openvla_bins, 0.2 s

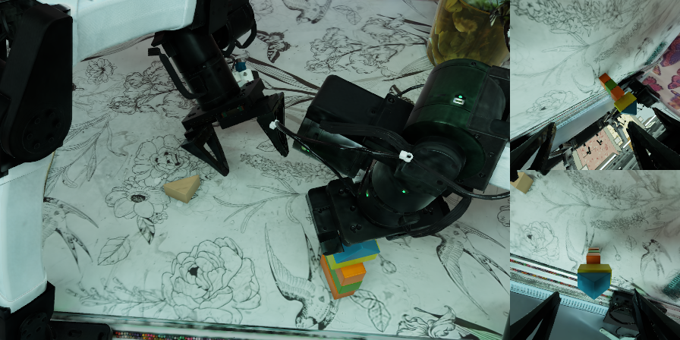R 124 63 590, -5 37 93, 97 -21 14, 92. L -4 -18 695, 45 82 36, 85 -27 -44, 93. Camera 701, 1 -55 -83

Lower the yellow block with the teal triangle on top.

128 129 130 128 128 128 247 128 128 128 128 128 128 249
